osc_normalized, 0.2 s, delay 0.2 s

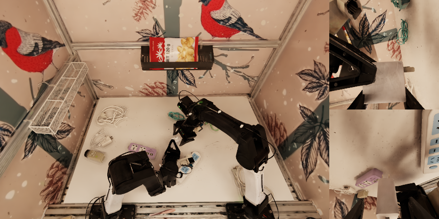R 307 -1 142, -14 42 -90, -89 -44 -7, 63. L 282 35 129, 100 -8 -4, -2 23 -97, 49. Camera -119 68 882, 64 0 -77, -1 -100 -1

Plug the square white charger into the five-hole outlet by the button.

[0.001, 0.001, 0.002, 0.000, 0.000, 0.000, -0.26, 0.000, 0.000, 0.000, 0.000, 0.000, 0.000, 0.87]
